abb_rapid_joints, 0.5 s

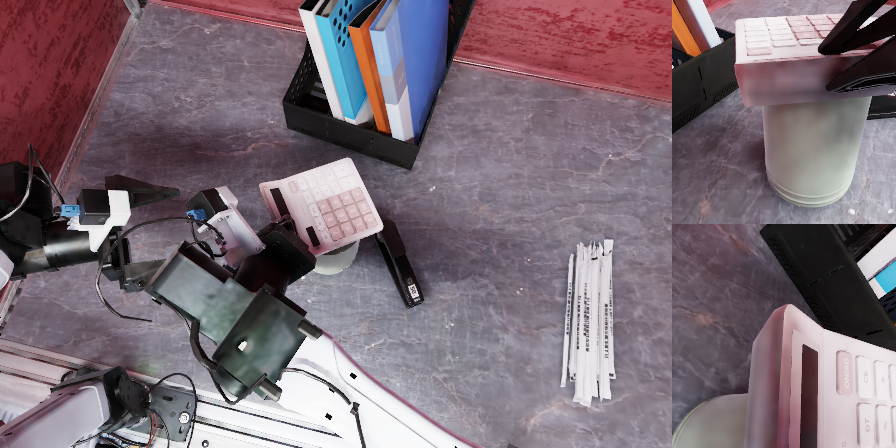R joints 69 119 110 -53 43 6, 284 114 194, 77 6 -64, 52 -64 56, 22. L joints 27 76 48 -61 75 88, 254 254 195, 45 -86 -25, -88 -47 1, 97. Camera 141 12 745, 29 6 -96, 22 -97 1
T_ROB_R: MoveAbsJ [68.9,119.2,110.0,-53.1,43.2,6.2], vmax, fine, tool0;
T_ROB_R: g_MoveTo 22.1;
T_ROB_L: MoveAbsJ [27.4,75.8,48.1,-61.4,75.5,88.3], vmax, fine, tool0;
T_ROB_L: g_MoveTo 96.6;

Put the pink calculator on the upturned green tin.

T_ROB_R: MoveAbsJ [69.1,118.1,108.9,-54.1,43.3,6.9], vmax, fine, tool0;
T_ROB_R: g_MoveTo 2.2;
T_ROB_L: g_MoveTo 97.0;
